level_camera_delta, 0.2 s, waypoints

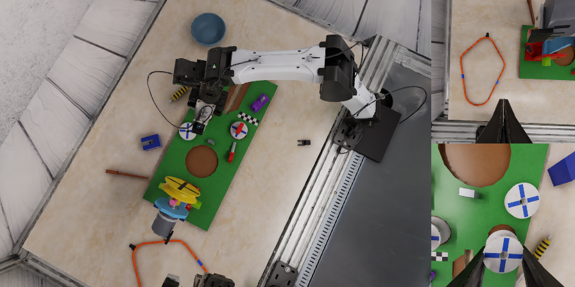R -33 779 208, -17 96 -21, -95 -11 30, 53. L -37 649 -238, -37 91 19, 41 -3 91, 0. Camera 845, 0 99 13, 100 0 0

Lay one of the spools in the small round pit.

R498516502498497500485 L501501500500500499500
